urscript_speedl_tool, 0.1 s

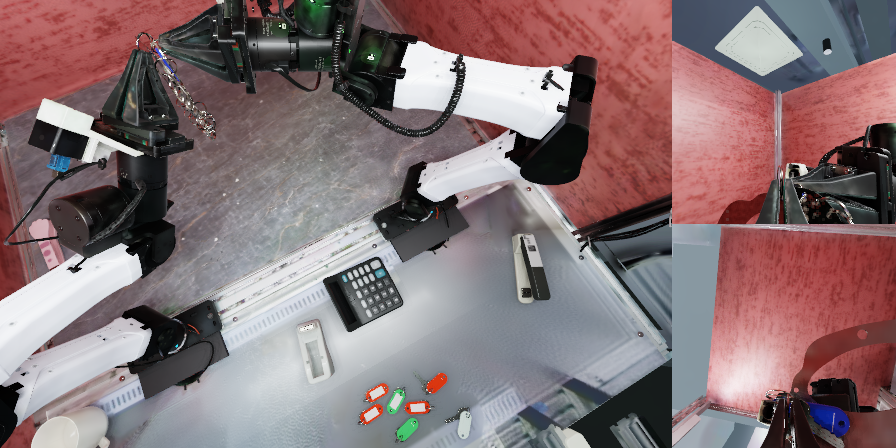R -194 278 306, -99 -13 -10, -14 99 8, 2. L -225 277 277, 28 -68 68, 92 0 -38, 2. Camera 714, -2 95 30, 100 2 0

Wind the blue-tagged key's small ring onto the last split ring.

speedl(in_tool([-0.009, -0.004, 0.007, 0.00, 0.00, 0.00]), a=5) # right
rq_move(255) # right
speedl(in_tool([0.000, 0.000, 0.000, 0.00, 0.00, 0.00]), a=5) # left
rq_move(255) # left
